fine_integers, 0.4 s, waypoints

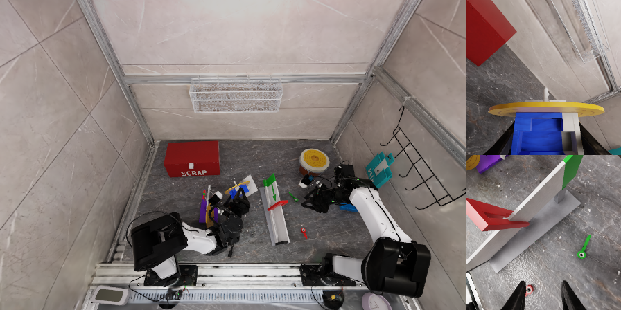R 250 -246 153, 23 54 -81, 83 -54 -13, 38. L 274 46 176, 99 -12 -6, -2 -58 81, 56. Camera -116 60 901, 64 0 -77, 0 -100 0
25021,-24643,15288,-23603,-12213,-6651,3824,27383,4603,17604,17230,7652,15302,5593

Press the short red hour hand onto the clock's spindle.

20234,-27769,9288,-28885,-6498,-4365,3992,27394,4599,17623,17231,7652,15302,1578
